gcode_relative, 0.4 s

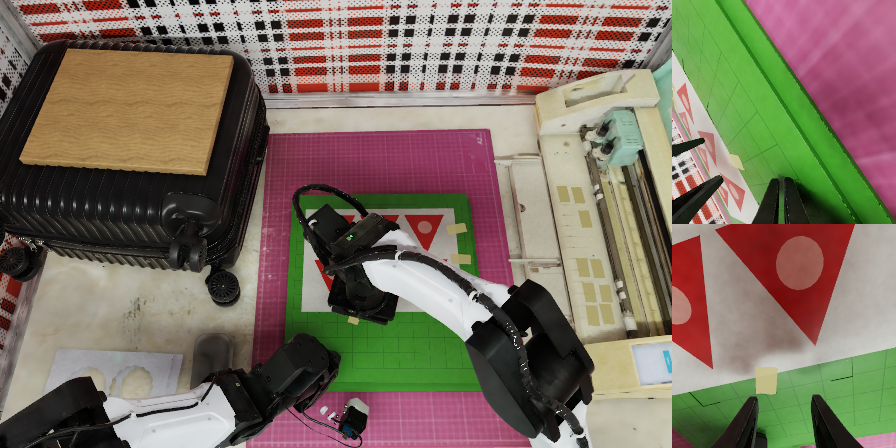R 294 -23 43, -3 0 -100, -24 -97 1, 41. L 220 29 22, 47 -47 -75, -52 54 -66, 3. Camera 9 -13 902, 46 4 -89, 1 -100 -4

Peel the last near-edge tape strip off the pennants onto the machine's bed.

T1 G91 G1 X-2.4 Y8.0 Z-1.7 A-0.2 B0.0 C-0.1 S41.3
T2 G91 G1 X0.0 Y0.2 Z-0.4
